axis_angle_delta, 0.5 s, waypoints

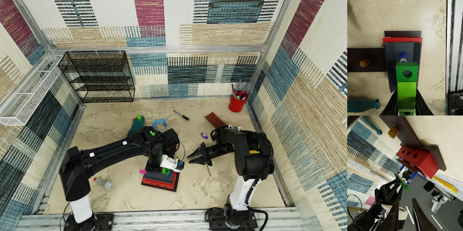R 230 -141 124, -17 94 -29, -73 -32 -60, 22. L 184 8 135, -4 -1 -100, -97 23 4, 23. Camera -122 -65 881, 63 0 -77, -3 -100 -2

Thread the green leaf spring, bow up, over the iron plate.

right position: 0.0 0.0 0.0; rotation: 0.65 0.62 -0.45 0.2; gripper: 2.2
left position: 0.5 -0.2 0.3; rotation: -0.25 -0.97 -0.01 1.6; gripper: 0.0
